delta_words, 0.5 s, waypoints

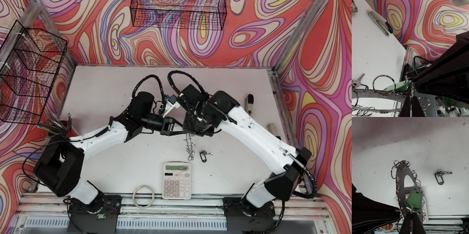R 74 699 352, -13 96 23, 97 17 -19, 2. L 43 714 356, 96 21 -17, 9 -83 -56, 2. Camera 932, 1 87 50, 100 -1 0

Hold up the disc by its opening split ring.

R left 2 up 4 away 2 tipaway 1 tipleft 1 close 2 L down 1 tipaway 1 close 2
